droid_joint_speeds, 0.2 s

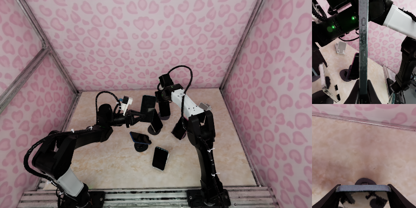R joints 21 129 119 -44 3 8, 546 -105 142, 56 16 -81, 21 -98 -4, 72. L joints -23 98 49 48 58 -30, 341 10 230, 18 -98 -2, -84 -16 51, 8. Camera -120 -64 882, 64 1 -77, -1 -100 -2

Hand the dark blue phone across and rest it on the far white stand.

[0.00, -0.10, -0.14, 0.04, 0.00, 0.00, 0.33, 0.00, 0.00, 0.00, 0.00, 0.00, 0.00, 1.00]
